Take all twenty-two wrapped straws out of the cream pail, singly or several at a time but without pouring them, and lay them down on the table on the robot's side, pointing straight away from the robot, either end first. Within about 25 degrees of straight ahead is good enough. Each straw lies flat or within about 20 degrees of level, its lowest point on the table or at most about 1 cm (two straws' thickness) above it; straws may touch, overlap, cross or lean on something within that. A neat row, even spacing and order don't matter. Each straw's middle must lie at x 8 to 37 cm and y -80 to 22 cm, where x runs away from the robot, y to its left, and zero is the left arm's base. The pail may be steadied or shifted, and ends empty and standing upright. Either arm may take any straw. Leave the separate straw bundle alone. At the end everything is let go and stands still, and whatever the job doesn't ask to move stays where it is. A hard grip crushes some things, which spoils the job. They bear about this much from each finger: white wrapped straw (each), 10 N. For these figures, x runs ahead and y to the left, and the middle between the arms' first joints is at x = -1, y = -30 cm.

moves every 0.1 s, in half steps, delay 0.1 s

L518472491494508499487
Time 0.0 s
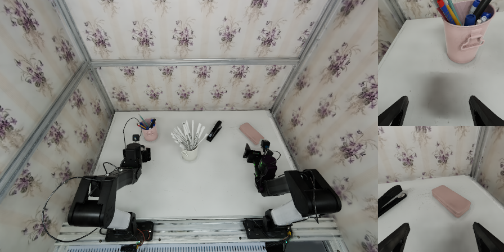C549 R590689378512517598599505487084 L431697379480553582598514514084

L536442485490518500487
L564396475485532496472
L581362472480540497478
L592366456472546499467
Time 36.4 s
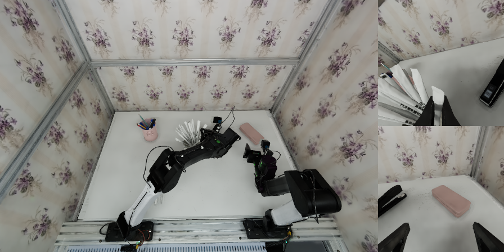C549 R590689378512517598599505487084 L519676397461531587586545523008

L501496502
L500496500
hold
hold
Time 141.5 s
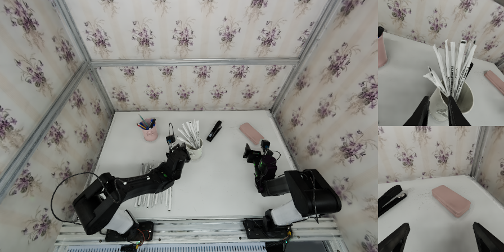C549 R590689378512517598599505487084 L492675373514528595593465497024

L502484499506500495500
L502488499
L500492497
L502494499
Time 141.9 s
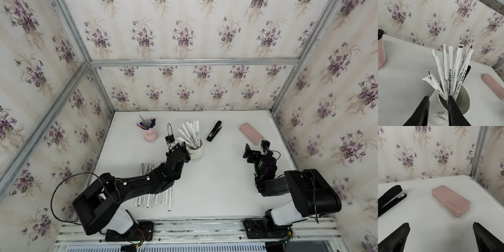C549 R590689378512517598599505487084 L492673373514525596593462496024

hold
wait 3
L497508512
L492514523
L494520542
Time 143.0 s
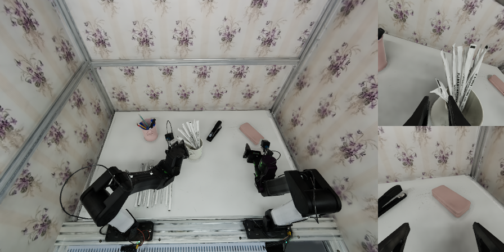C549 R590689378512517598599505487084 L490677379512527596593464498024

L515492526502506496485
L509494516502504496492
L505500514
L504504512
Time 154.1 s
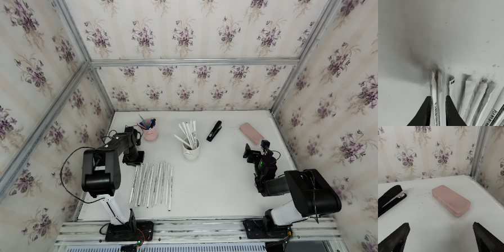C549 R590689378512517598599505487084 L430711361500600500600500502018

L496520475488502501500
L498514481491502502500
L499506488
L500502493
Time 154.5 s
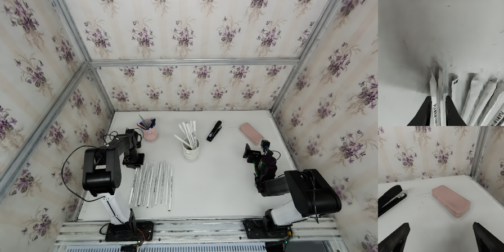C549 R590689378512517598599505487084 L430714358499600496600501501018

L499500496
L502500496
hold
hold
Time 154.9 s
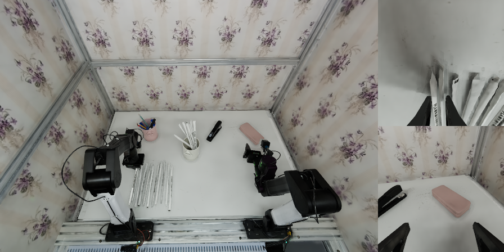C549 R590689378512517598599505487084 L430714358499600495600501501018

L500478500
L500458500502500499500
L504432505508508494500
L506410515517516490500
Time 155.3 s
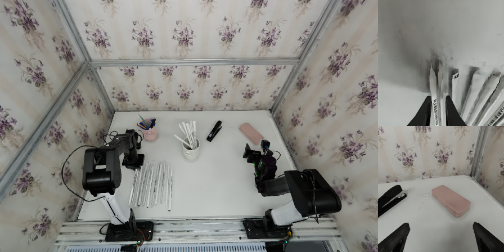C549 R590689378512517598599505487084 L430713356499600492600501501018

L513402520530530480500
L518406521538542474500
L524418519542550469500
L532424519544556465500
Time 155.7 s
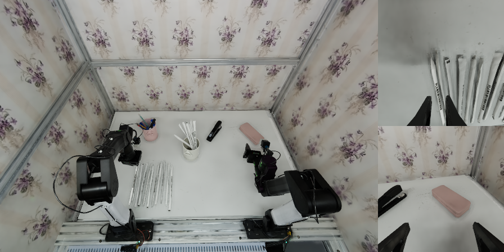C549 R590689378512517598599505487084 L430701358506600503599495487018

L536430518545560464500
L538430517547564463500
L540428517548564461500
L543424518550564460500
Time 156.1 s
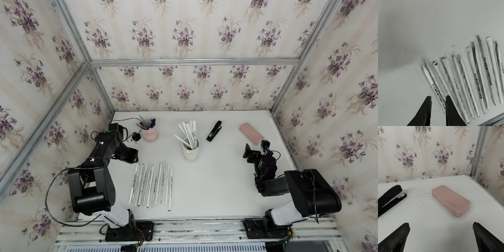C549 R590689378512517598599505487084 L432693359524596516591484461018

L551418525553566461500
L557410533556566461500
L575408547558564461500
L591416552556564458500
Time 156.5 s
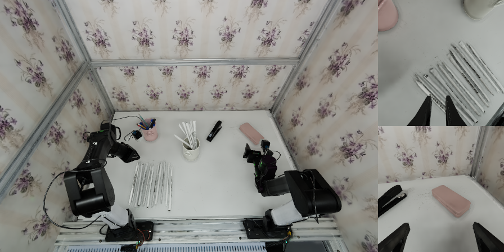C549 R590689378512517598599505487084 L437685361545586523572480433018

L609426559553562458500
L621428565552564456500
L626424568552562456500
L624420572554560455500
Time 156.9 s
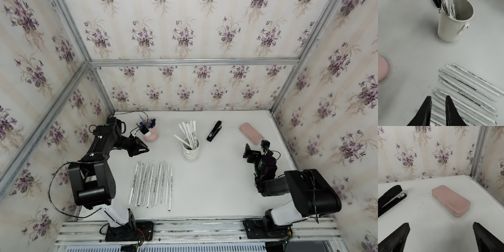C549 R590689378512517598599505487084 L451679369566572522545485412018

L622424566554558455500
L621430559555556454500
L618448544553556453507
L612464533553556453507
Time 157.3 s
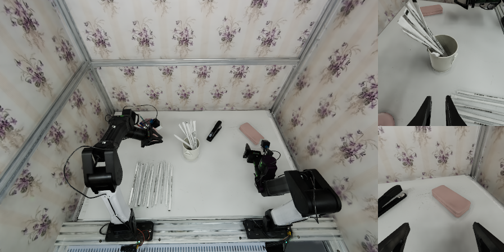C549 R590689378512517598599505487084 L469673379582556512515499401019

L596478521546548458508
L580484510541540462500
L551476505532526469500
L530464507526514475500
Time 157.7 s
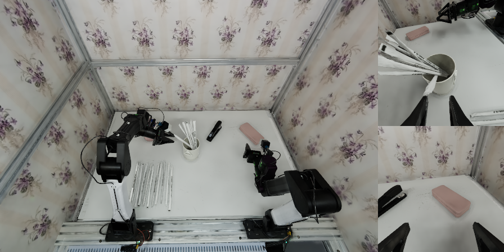C549 R590689378512517598599505487084 L482676381591542499493513401028

L516460508520508480500
L512462509515504484500
L510464507512504486500
L510466507509502486500
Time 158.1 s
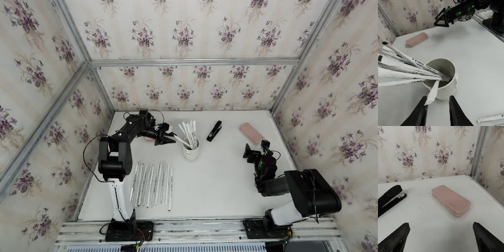C549 R590689378512517598599505487084 L484676381592539498489519402028

L508470507508502487500
L507480502504502492500
L504488502
L503494500
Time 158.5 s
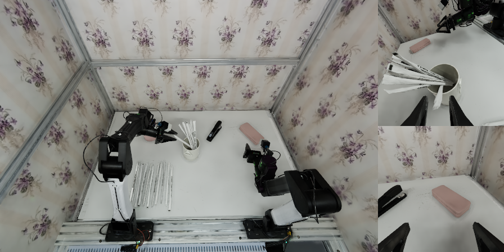C549 R590689378512517598599505487084 L485672382594534498490523403028

hold
L500504497
L500504497
L500504497
L499504498
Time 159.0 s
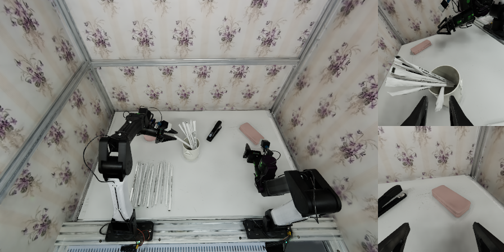C549 R590689378512517598599505487084 L485671382594533498490524404028

L499504498
hold
hold
hold
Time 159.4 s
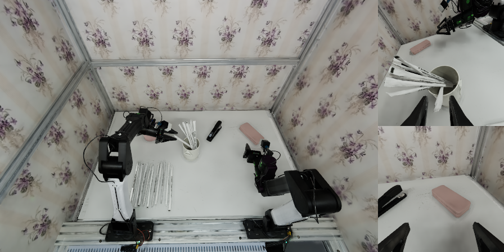C549 R590689378512517598599505487084 L485671382594533498489523403028

hold
L511508502
L524512502
L540518500
L552522499
L548516501
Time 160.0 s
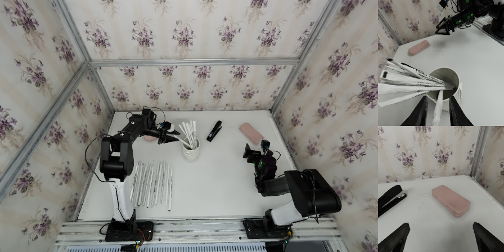C549 R590689378512517598599505487084 L490674381594533496488522403028

L540504507506494501500
L523490510510494500479
L508480511510494500479
L500476510510494500490
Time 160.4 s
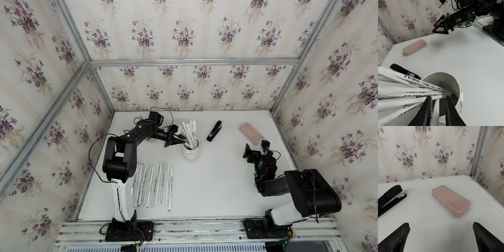C549 R590689378512517598599505487084 L496678381594533495488520403011

L496480505508496501500
L497482502508496501500
L496482501507496502500
L496484501507496502500
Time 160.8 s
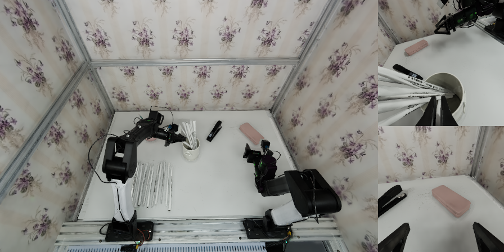C549 R590689378512517598599505487084 L496677381594533496489521403005

L498490501
hold
L498504501
L498504501
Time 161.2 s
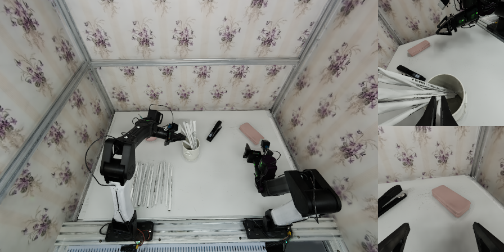C549 R590689378512517598599505487084 L496675381594534498490523403005

hold
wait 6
L500502500500502500513
L500502500500502500513
L501502502500500500508
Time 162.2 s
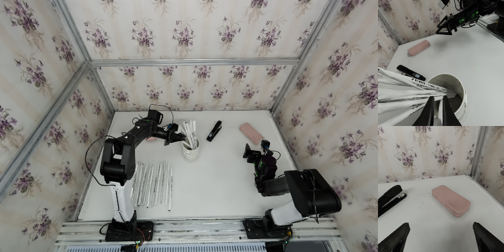C549 R590689378512517598599505487084 L496675381594534498490523403013

hold
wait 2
L487498502
L472492503
L460486503
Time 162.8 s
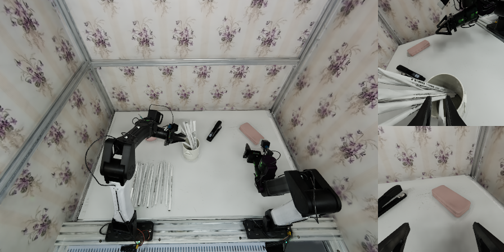C549 R590689378512517598599505487084 L496675381594534498490524403017

L447486502
L461478492490488503500
L481470482482478506500
L497446472475460514500
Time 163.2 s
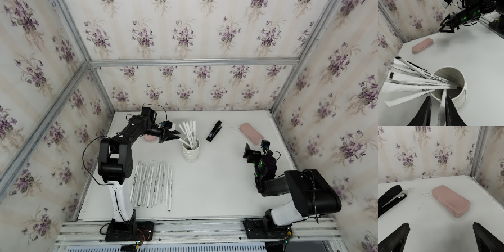C549 R590689378512517598599505487084 L489673383593536502493523403017

L503414478477446520500
L506398485478436524500
L502404493474428525500
L498428494466422525500
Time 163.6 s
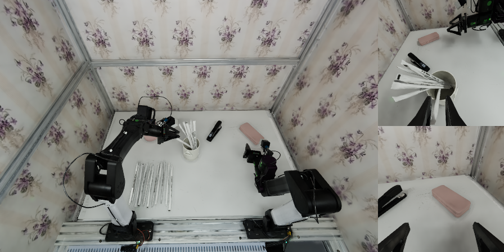C549 R590689378512517598599505487084 L489660377587546518514514402017

L493446490462418526500
L490460477462416529500
L487466462464416529500
L482480446467414530500
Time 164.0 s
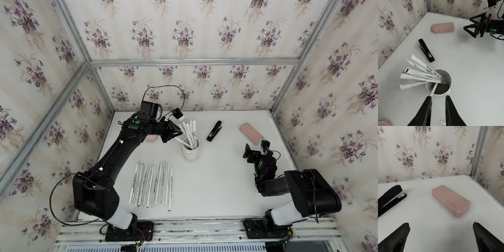C549 R590689378512517598599505487084 L492651373570562536544502410017

L479492438469414528500
L473498448475422526500
L470498460480428523500
L467496482489446516500
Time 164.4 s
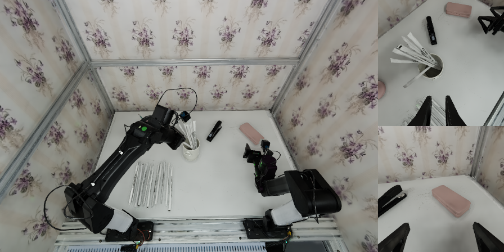C549 R590689378512517598599505487084 L494650362546577543570498429017

L469494496496464508500
L476494505501476504500
L485490506504486502500
L490486507507490500500
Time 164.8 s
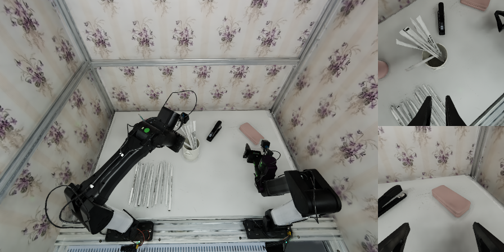C549 R590689378512517598599505487084 L492651359535582545580499440017

L492486509507492500500
L495486506506494498500
L499486506506498498500
L501486504505500496500
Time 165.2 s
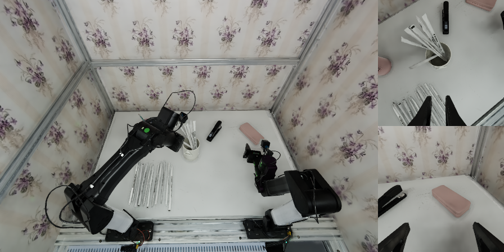C549 R590689378512517598599505487084 L490651360532582547582500443017

L502486503505500496500
L502490503
L504494502
hold
